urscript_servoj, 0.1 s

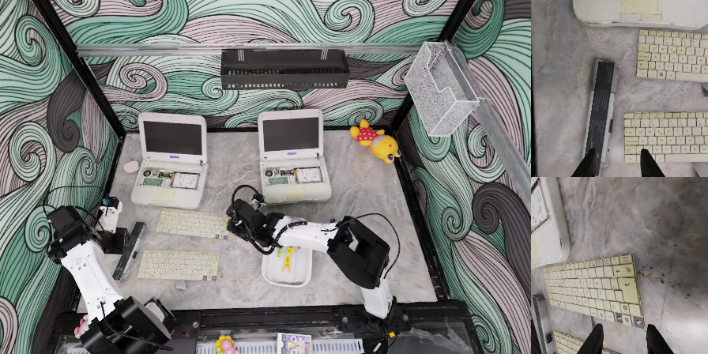R joints 57 115 74 -11 6 80, 289 109 64, 43 45 -78, -27 -76 -59, 33. L joints 41 66 53 -57 20 42, 220 423 158, 47 -4 -88, -8 -100 0, 33. Camera -111 33 987, 53 -3 -84, -3 -100 1
servoj([0.9986, 2.0130, 1.2937, -0.1937, 0.1018, 1.3907]) # right
rq_move(163) # right
servoj([0.7201, 1.1437, 0.9253, -1.0014, 0.3429, 0.7368]) # left
rq_move(163) # left

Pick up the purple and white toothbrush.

servoj([0.9558, 1.9105, 1.2905, -0.3336, 0.0487, 1.3026]) # right
rq_move(160) # right
rq_move(161) # left
